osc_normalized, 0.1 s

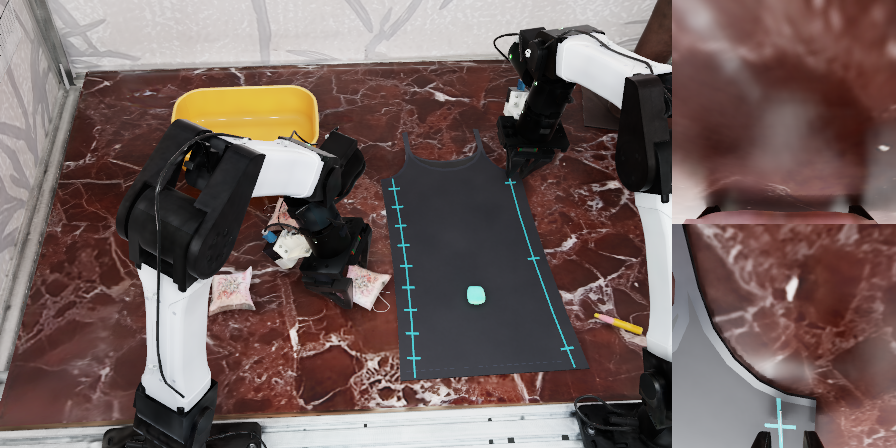R 437 -210 27, -4 10 -99, -1 -99 -10, 19. L 240 74 15, -15 -34 -93, 92 -40 -1, 64. Camera -315 130 883, 61 -3 -79, -5 -100 0

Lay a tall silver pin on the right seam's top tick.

[-0.001, -0.002, 0.006, -0.001, 0.003, 0.001, 0.59, 0.000, 0.000, 0.000, 0.000, 0.000, 0.000, 0.10]
